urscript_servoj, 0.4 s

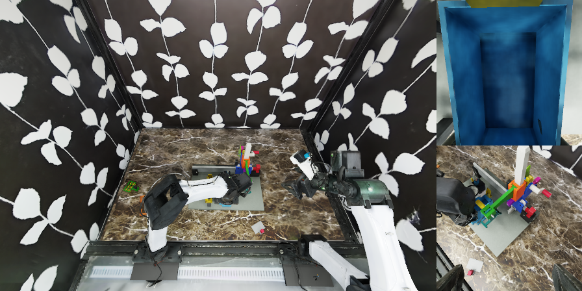R joints 2 53 72 -72 -31 -33, 202 -214 304, 51 53 -68, 71 -71 -2, 87. L joints -58 107 72 -48 -13 -57, 221 18 55, 25 1 -97, 0 -100 -1, 62. Camera -124 59 883, 63 0 -77, 1 -100 1
servoj([0.0396, 0.9257, 1.2589, -1.2644, -0.5327, -0.5811]) # right
rq_move(14) # right
servoj([-1.0123, 1.8651, 1.2484, -0.8291, -0.2252, -0.9908]) # left
rq_move(84) # left

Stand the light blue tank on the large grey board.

rq_move(13) # right
servoj([-1.0157, 1.8693, 1.2483, -0.8167, -0.2256, -0.9919]) # left
rq_move(197) # left
